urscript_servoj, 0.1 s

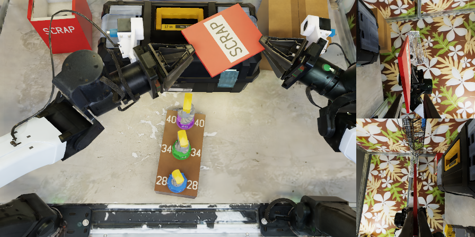R joints -2 71 30 48 -58 95, 322 -170 289, 55 83 7, 7 4 -100, 5. L joints -41 77 42 36 20 -84, 286 -17 303, 49 -87 2, -11 -3 99, 28. Camera 4 9 721, 35 -2 -94, -1 -100 2
servoj([-0.0274, 1.2305, 0.5298, 0.8444, -1.0149, 1.6548]) # right
rq_move(241) # right
servoj([-0.7080, 1.3466, 0.7398, 0.6331, 0.3504, -1.4711]) # left
rq_move(178) # left

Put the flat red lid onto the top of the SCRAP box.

servoj([-0.0314, 1.2091, 0.5394, 0.8447, -0.9984, 1.6525]) # right
rq_move(255) # right
rq_move(174) # left
